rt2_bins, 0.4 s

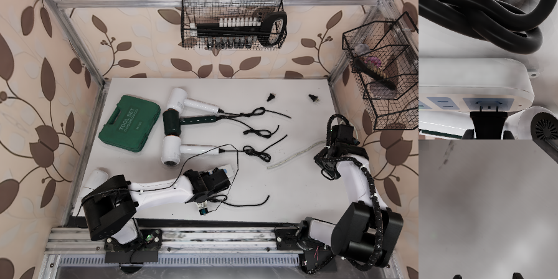R 245 -407 94, 22 -26 -94, -79 -62 -1, 33. L 215 88 60, 55 15 -82, -27 96 0, 20. Camera -91 20 946, 47 1 -88, 0 -100 -2

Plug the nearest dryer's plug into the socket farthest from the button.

0 128 128 128 128 128 128 161 122 131 119 131 137 128 255
